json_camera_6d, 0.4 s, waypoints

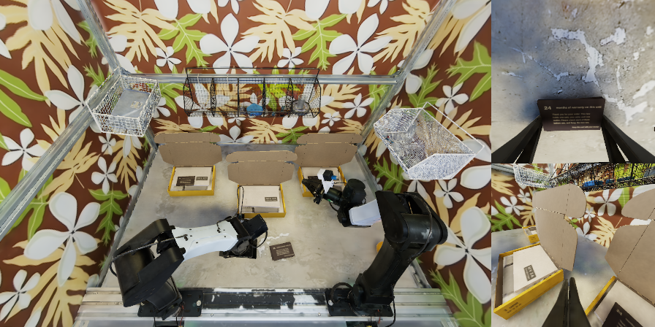R 249 78 816, -79 -41 46, 61 -63 48, 0. L -25 334 746, 0 55 83, 100 5 -3, 81. Camera 802, 0 -63 -77
{"right": {"position": [0.249, 0.078, 0.816], "rotation": [-0.091, -0.661, -0.744, 0.611, -0.627, 0.483], "gripper": 0.000}, "left": {"position": [-0.025, 0.334, 0.746], "rotation": [0.059, -0.831, 0.553, 0.998, 0.048, -0.034], "gripper": 0.081}}

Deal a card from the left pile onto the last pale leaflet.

{"right": {"position": [0.248, 0.084, 0.819], "rotation": [-0.085, -0.674, -0.734, 0.608, -0.619, 0.498], "gripper": 0.000}, "left": {"position": [-0.026, 0.332, 0.739], "rotation": [0.046, -0.821, 0.570, 0.999, 0.037, -0.026], "gripper": 0.072}}
